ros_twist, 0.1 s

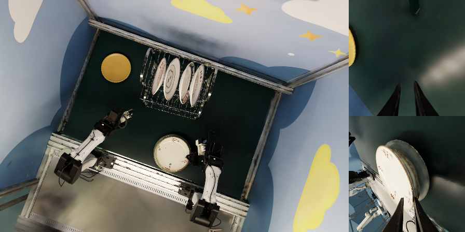R 193 -195 86, -11 61 -78, 11 -78 -62, 21. L 282 258 54, 39 2 -92, -68 -67 -30, 26. Camera 292 -72 1457, 7 3 -100, 34 -94 0

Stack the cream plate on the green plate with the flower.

right_twist: {linear: {x: 0.013, y: -0.030, z: 0.074}, angular: {x: 0.02, y: -0.05, z: -0.01}}
right_gripper: {position: 0.021}
left_twist: {linear: {x: 0.041, y: 0.123, z: -0.004}, angular: {x: 0.39, y: -0.23, z: 0.06}}
left_gripper: {position: 0.027}
